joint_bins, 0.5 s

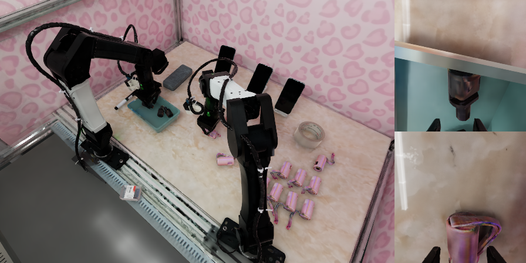R joints 47 124 99 -64 -3 -44, 288 7 42, -1 6 -100, 100 1 -1, 40. L joints -5 93 58 -56 0 -95, 266 286 41, -2 1 -100, 100 2 -2, 28. Camera -169 -224 733, 49 31 -81, 53 -84 0

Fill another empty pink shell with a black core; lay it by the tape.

128 131 122 137 128 128 109 128 131 120 140 127 127 81
